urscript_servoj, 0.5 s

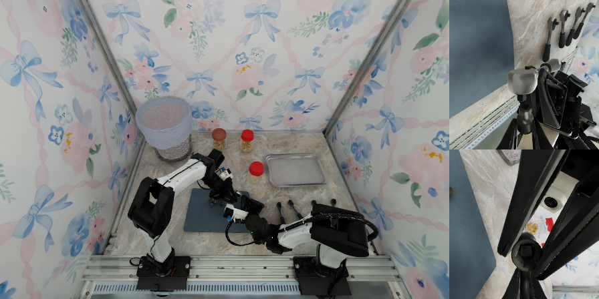R joints 71 99 27 51 54 -51, 244 -14 112, 94 26 -22, 30 -30 91, 10. L joints -29 101 74 -59 47 -26, 225 35 140, -34 -65 -68, 3 -73 69, 15. Camera -117 74 901, 63 0 -78, 0 -100 1
servoj([1.2356, 1.7266, 0.4656, 0.8932, 0.9352, -0.8885]) # right
rq_move(228) # right
servoj([-0.5144, 1.7674, 1.2958, -1.0256, 0.8131, -0.4494]) # left
rq_move(214) # left

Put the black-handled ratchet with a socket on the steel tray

rq_move(255) # right
servoj([-0.5075, 1.7722, 1.2913, -1.0208, 0.8100, -0.4409]) # left
rq_move(255) # left
